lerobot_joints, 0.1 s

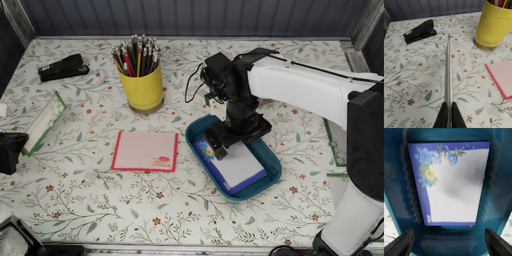R joints 36 99 73 -64 1 5, 245 -124 97, 0 -1 -100, 52 -85 1, 88. L joints 45 45 24 -28 48 41, 234 359 143, 83 -23 -50, -26 -97 1, 4. Camera -129 -41 704, 57 3 -82, 2 -100 -2
{"right_j1.pos": 35.9, "right_j2.pos": 98.6, "right_j3.pos": 72.9, "right_j4.pos": -64.3, "right_j5.pos": 1.0, "right_j6.pos": 5.2, "right_grip.pos": 99, "left_j1.pos": 44.8, "left_j2.pos": 44.7, "left_j3.pos": 23.8, "left_j4.pos": -28.3, "left_j5.pos": 48.3, "left_j6.pos": 40.5, "left_grip.pos": 4}

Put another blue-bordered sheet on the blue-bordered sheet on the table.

{"right_j1.pos": 35.8, "right_j2.pos": 99.3, "right_j3.pos": 72.7, "right_j4.pos": -63.8, "right_j5.pos": 1.2, "right_j6.pos": 5.0, "right_grip.pos": 100, "left_j1.pos": 44.8, "left_j2.pos": 44.7, "left_j3.pos": 23.8, "left_j4.pos": -28.3, "left_j5.pos": 48.3, "left_j6.pos": 40.5, "left_grip.pos": 0}
